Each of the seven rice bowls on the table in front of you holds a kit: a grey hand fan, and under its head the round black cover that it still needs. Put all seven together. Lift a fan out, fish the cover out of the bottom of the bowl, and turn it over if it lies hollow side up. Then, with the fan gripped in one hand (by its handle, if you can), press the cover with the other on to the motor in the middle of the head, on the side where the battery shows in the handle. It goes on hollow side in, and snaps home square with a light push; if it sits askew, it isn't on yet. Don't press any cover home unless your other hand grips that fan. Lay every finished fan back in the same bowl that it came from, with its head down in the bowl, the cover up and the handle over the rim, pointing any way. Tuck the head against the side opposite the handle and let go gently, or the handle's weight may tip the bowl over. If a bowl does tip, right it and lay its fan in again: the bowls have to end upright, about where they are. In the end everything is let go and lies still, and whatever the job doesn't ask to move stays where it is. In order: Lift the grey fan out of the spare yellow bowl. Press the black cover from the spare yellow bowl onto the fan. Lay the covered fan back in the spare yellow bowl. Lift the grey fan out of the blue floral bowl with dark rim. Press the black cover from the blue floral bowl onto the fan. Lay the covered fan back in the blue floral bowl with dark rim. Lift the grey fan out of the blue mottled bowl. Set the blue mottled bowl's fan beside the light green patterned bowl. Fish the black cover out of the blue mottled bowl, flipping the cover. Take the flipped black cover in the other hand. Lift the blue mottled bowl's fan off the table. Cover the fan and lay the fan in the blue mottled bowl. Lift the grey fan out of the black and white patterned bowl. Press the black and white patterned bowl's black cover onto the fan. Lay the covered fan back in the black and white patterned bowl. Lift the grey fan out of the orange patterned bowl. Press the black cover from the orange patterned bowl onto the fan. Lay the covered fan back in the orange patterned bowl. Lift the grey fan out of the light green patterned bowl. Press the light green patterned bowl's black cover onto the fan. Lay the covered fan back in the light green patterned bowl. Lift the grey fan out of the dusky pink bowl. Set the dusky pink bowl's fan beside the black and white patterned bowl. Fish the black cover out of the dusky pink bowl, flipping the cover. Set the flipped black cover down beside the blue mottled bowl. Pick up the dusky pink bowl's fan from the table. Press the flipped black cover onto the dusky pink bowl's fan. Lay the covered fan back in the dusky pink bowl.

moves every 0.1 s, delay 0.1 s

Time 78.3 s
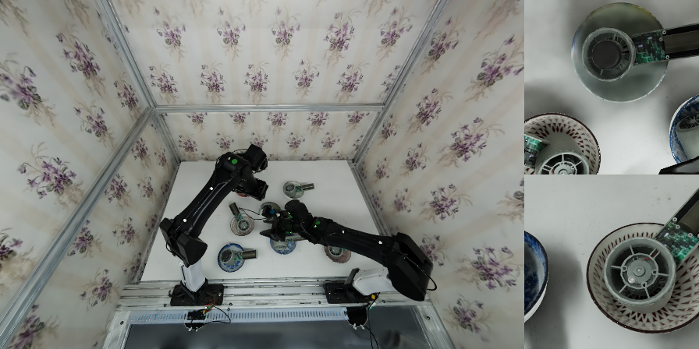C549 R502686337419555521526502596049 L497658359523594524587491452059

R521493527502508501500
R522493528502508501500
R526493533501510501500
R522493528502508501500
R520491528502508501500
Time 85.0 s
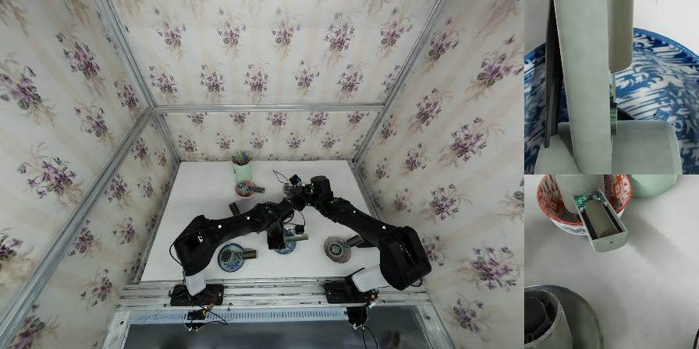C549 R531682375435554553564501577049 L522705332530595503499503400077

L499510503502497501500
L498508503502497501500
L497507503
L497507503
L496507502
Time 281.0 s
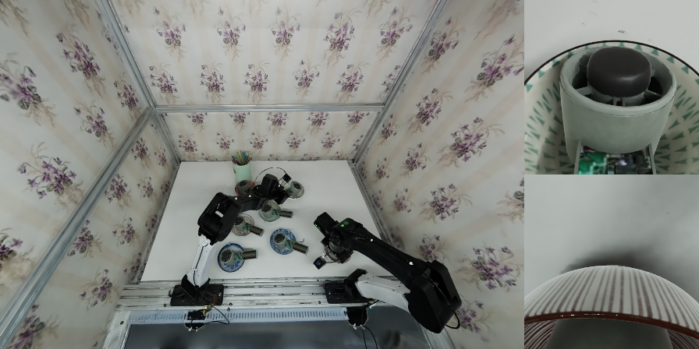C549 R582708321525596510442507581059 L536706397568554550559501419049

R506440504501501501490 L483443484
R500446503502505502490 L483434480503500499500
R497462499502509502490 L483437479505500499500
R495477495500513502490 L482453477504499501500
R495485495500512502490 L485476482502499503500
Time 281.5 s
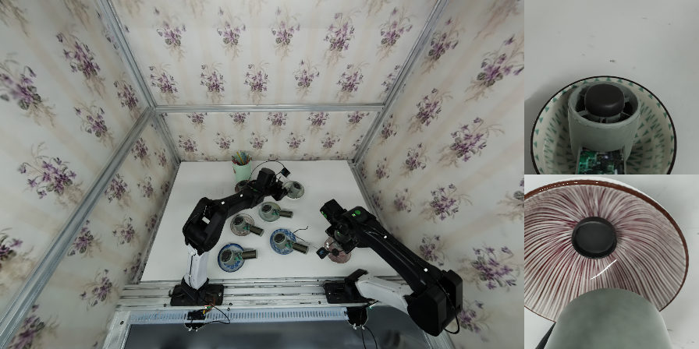C549 R582692324523596513446501584059 L531686390569551552559502419049

R491488500503513504490 L484483478503499504500
R488491502504515505490 L482483473504498504500
R485491504505517506490 L478477466506498504500
R487492505505514506490 L485474475507498502500
R486492505505514506490 L484475476509498501500
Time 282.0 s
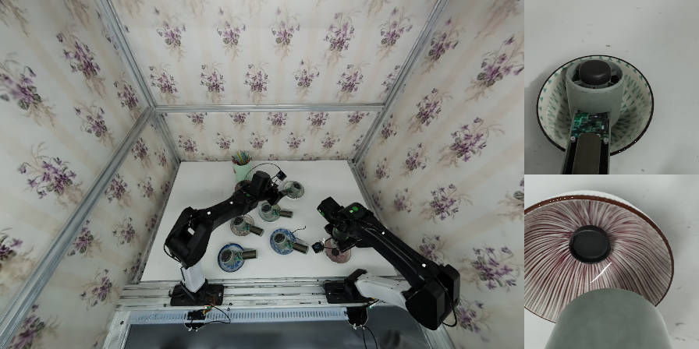C549 R579690325522597511460499592059 L525680380566552554560507420049

R485492507504516506490 L481483473509497502500
R481492509505517507490 L477488466510497503500
R484493507504514506490 L482484476510497502500
R484493506504515507490 L484478478512497500505
R483492508504516507490 L483479476512496500505
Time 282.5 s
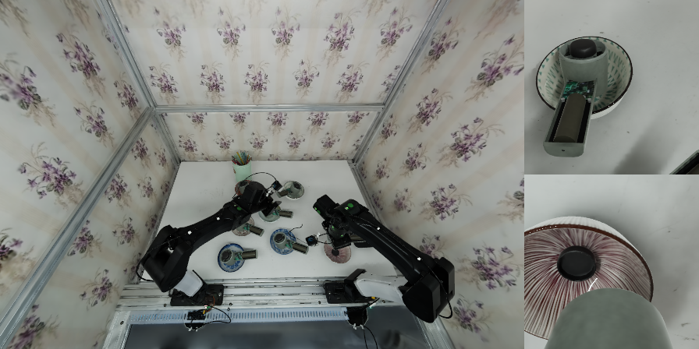C549 R575689326520597510476495597059 L518676367564550558560514421050

R481492509504518508490 L478483469512496501500
R483492508504514507490 L483483477511497501500
R483492507503515507490 L482482478511496500500
R481492508503516508490 L480485476511496501500
R479492509503518508490 L476488469511495502500
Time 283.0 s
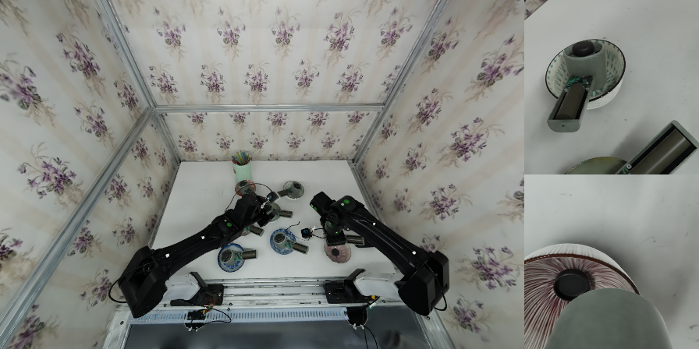C549 R571688328517598509493492599059 L512672354562545564561524424053

R483493507503514507490 L482487477510496501500
R481493508503516508490 L481488478509495502500
R479492509502518508490 L478494476508494504500
R478492509502518509490 L476497474507494505500
R475492510502521510490 L475496472508495504500
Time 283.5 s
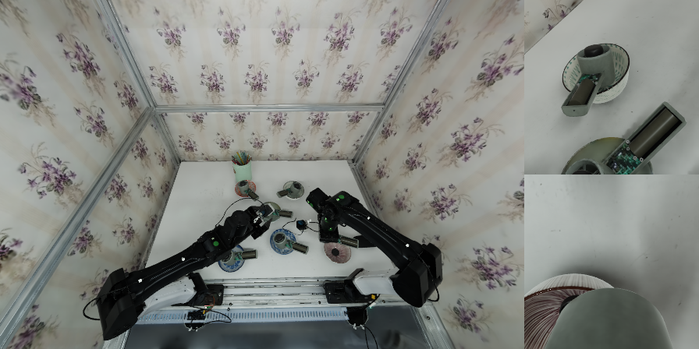C549 R566688331513599506513492599059 L506667342561536570562532429053

R474492510502524511490 L474498473509494505500
R470491512502527511490 L481509487507493505500
R469491513501529512490 L489516501505493505500
R468491513501529512490 L494517513503493504500
R468490513501530513490 L498513515502495502500
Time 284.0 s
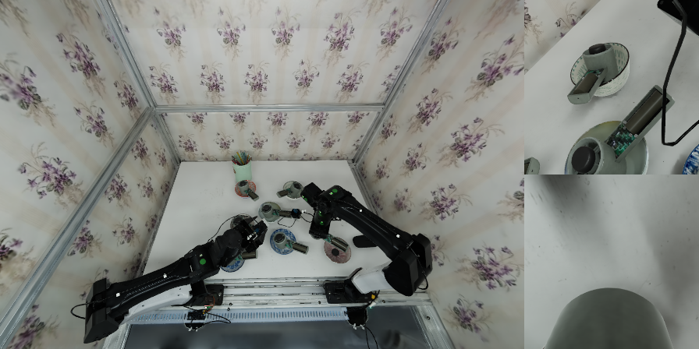C549 R559687335506600504541494591059 L501668332559532574562540432053

R467490512501530513490 L499501512503497499500
R467490512501530513490 L499493508503498497500
R466490513501530513490 L500491505503499497500
R466490514501530513490 L500493504502499498500
R466490514501530514490 L500494503
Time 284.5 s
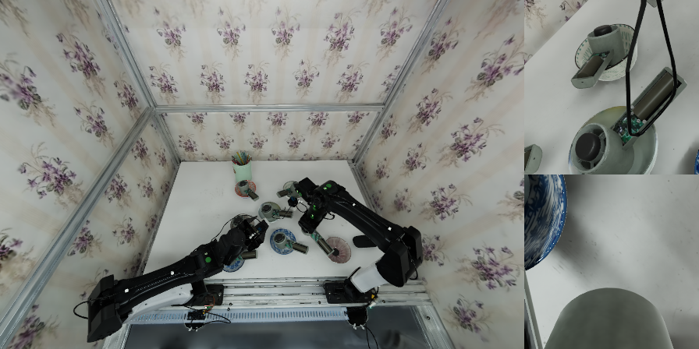C549 R550686339497600503570500572059 L501672335556534575562542434053

R466489514501530514490 L500494503
R465489515501530514490 L500495503
R464488516501530514490 L500496503
R464488516501530514490 L500497502
R464488516501530515490
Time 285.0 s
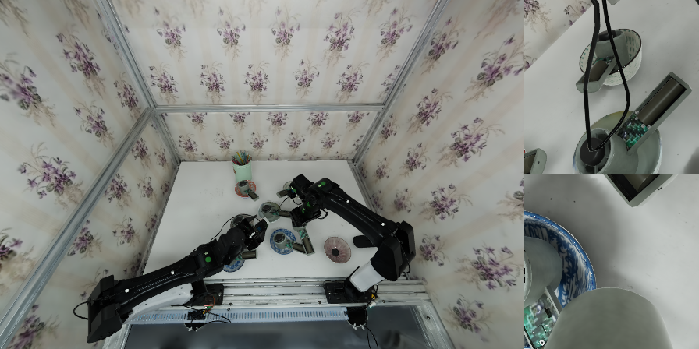C549 R542685343489599505590508544059 L501671336556532576563542435053

R464487516502530515490
R464487517502530515490
R463486518502530515490
R463486519502530515490
R462485519502530515490
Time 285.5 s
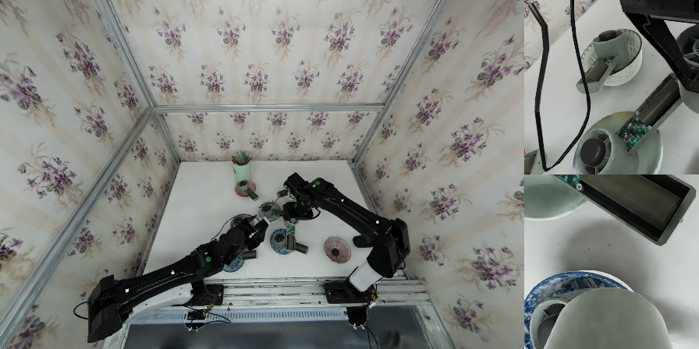C549 R533685346481598509598518511059 L501671336556532576563542435053

R463485519502530515490
R464484519503529515490
R466484518503527515490
R472484516504521513490
R475484516504518511490
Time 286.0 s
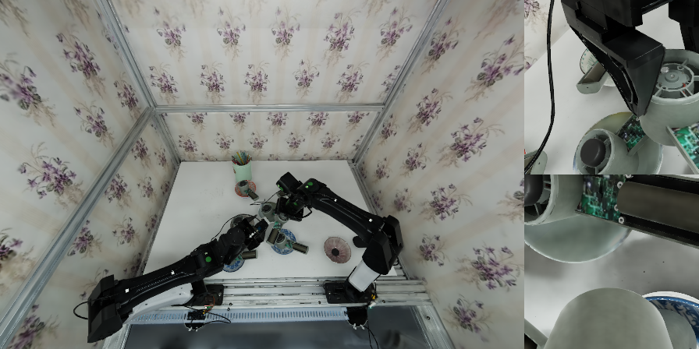C549 R524684349476596515594527479059 L501670336556532576563542435053

R477484516504516510490
R477485516505514510490
R480486513505511509490
R481485513505510508490
R480485513505510508490
